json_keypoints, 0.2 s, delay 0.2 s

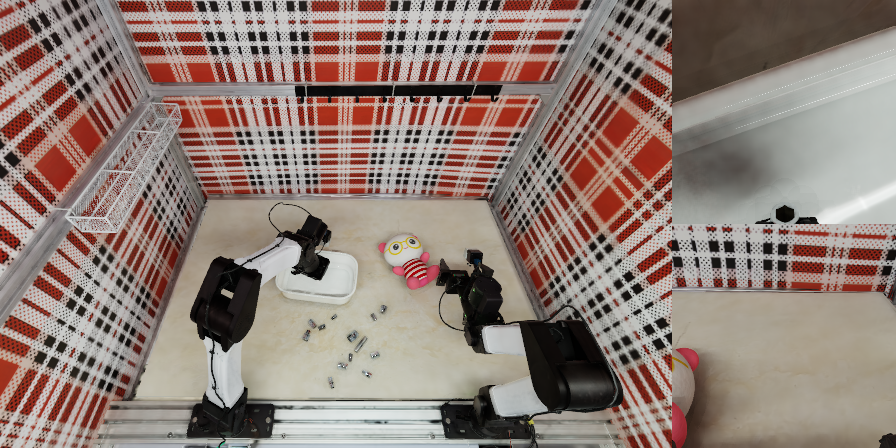R 379 -305 116, 97 -6 -22, -5 -100 4, 87. L 396 118 43, 27 -14 -95, -45 -89 0, 11. Camera -114 51 886, 64 0 -77, 0 -100 0
{"right": {"points": [262.2, -298.1, 141.7, 382.0, -252.3, 113.6, 376.2, -358.6, 117.8]}, "left": {"points": [362.9, 134.7, 157.5, 388.8, 103.9, 43.4, 402.7, 131.4, 43.3]}}

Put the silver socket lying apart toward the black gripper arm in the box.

{"right": {"points": [262.2, -298.1, 141.7, 382.0, -252.3, 113.7, 376.2, -358.6, 117.8]}, "left": {"points": [366.7, 131.5, 144.3, 396.5, 105.3, 30.6, 405.2, 123.3, 30.5]}}
